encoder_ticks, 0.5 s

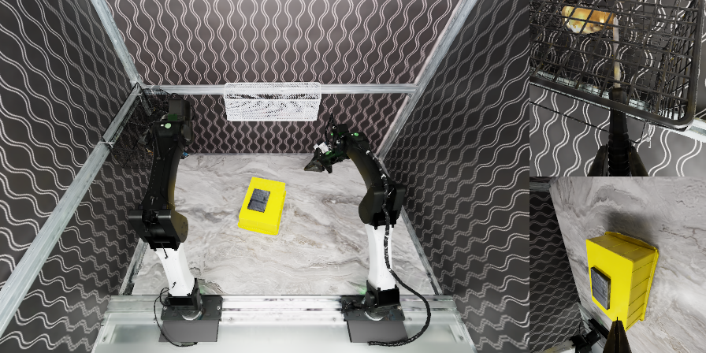R joints 8 136 136 -74 -44 24, 487 -117 189, 10 73 -68, -12 -67 -73, 0. L joints 0 112 130 -66 -64 117, 430 459 401, 28 90 -33, -94 19 -28, 16. Camera -122 57 889, 63 0 -78, 0 -100 0
2144,3594,3596,1205,1543,2318,0,2048,3318,3522,1291,1316,3377,16

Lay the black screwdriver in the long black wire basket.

2144,3594,3596,1205,1543,2318,0,2051,3325,3532,1294,1334,3370,0
